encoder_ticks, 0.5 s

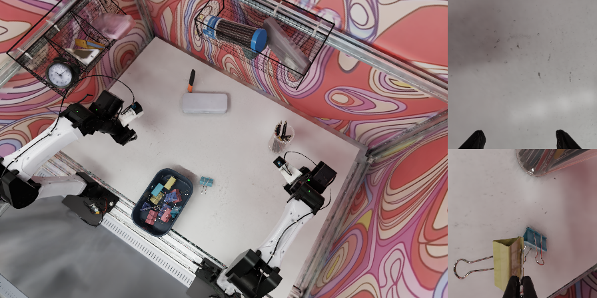R joints -9 106 91 -50 -12 -83, 446 -341 139, 43 13 -89, 88 -27 39, 2. L joints -3 75 61 -61 3 12, 265 279 137, 27 -8 -96, -26 -97 1, 56. Camera 156 -215 1037, 26 16 -95, 53 -85 0
1949,3260,3078,1482,1915,1104,2,2009,2896,2746,1349,2081,2184,56

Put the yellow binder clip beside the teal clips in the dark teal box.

2021,3108,2902,1492,1909,1291,0,2009,2896,2746,1349,2081,2184,57
